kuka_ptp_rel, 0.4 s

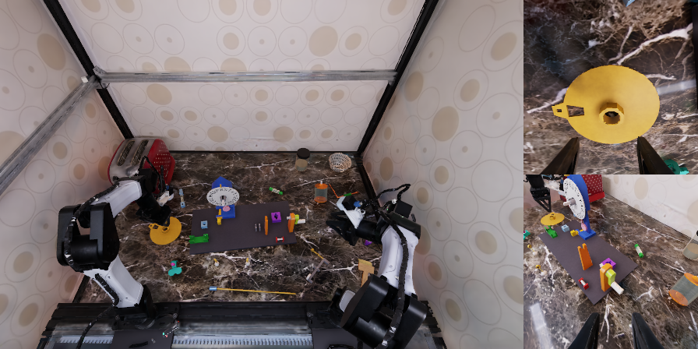R joints -35 67 49 -63 -62 -80, 241 -290 208, 56 70 -45, 78 -62 1, 29. L joints 4 102 68 -55 -1 21, 312 333 65, 0 0 -100, -28 -96 0, 53. Camera -127 -56 885, 64 -1 -77, -1 -100 0

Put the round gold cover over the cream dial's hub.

R: PTP_REL {A1 0.12, A2 -0.14, A3 -0.08, A4 0.16, A5 0.02, A6 0.29}
R: GRIP(28.8)
L: PTP_REL {A1 0.06, A2 1.89, A3 -2.59, A4 4.33, A5 0.01, A6 0.07}
L: GRIP(53.8)
